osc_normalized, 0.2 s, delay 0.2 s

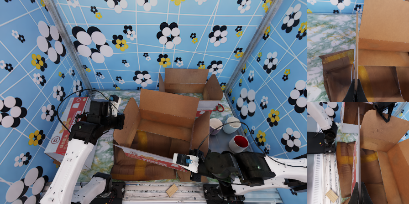R 58 -31 317, 34 77 -53, 93 -22 28, 1. L 265 215 296, 65 -35 -67, -25 -94 24, 2. Camera -124 62 886, 64 1 -76, 2 -100 1

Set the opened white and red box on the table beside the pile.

[-0.003, 0.002, -0.003, 0.000, 0.000, 0.000, 1.00, -0.001, 0.001, -0.002, 0.001, 0.006, -0.001, 1.00]
